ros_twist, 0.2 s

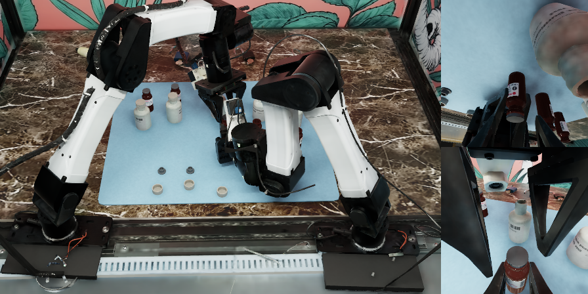R 283 -22 39, 92 34 -19, 35 -94 2, 24. L 290 -20 77, -26 -18 -95, 65 -76 -3, 43. Camera -576 -33 862, 69 2 -72, 3 -100 0

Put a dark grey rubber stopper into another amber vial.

right_twist: {linear: {x: -0.004, y: 0.002, z: 0.004}, angular: {x: 0.01, y: 0.00, z: 0.00}}
right_gripper: {position: 0.046}
left_twist: {linear: {x: 0.003, y: -0.003, z: 0.049}, angular: {x: 0.03, y: 0.02, z: 0.00}}
left_gripper: {position: 0.044}
